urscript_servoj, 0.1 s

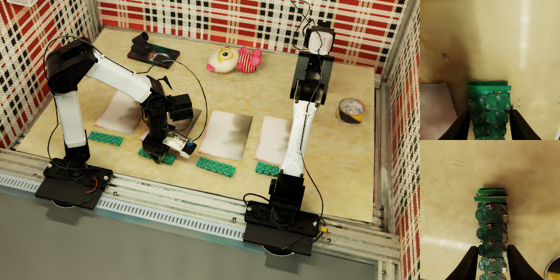R joints -2 140 127 -64 -3 -14, 529 -311 56, 21 5 -98, 21 -98 0, 33. L joints -58 94 49 -45 0 40, 135 91 19, 0 1 -100, -99 13 0, 44. Camera -705 -290 1068, 66 18 -73, 26 -97 0
servoj([-0.0363, 2.4507, 2.2240, -1.1163, -0.0573, -0.2361]) # right
rq_move(159) # right
servoj([-1.0182, 1.6332, 0.8576, -0.7938, -0.0079, 0.6897]) # left
rq_move(128) # left

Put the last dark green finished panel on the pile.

servoj([-0.0361, 2.4515, 2.1742, -1.0612, -0.0545, -0.2365]) # right
rq_move(190) # right
servoj([-1.0182, 1.6347, 0.8576, -0.7938, -0.0079, 0.6897]) # left
rq_move(146) # left
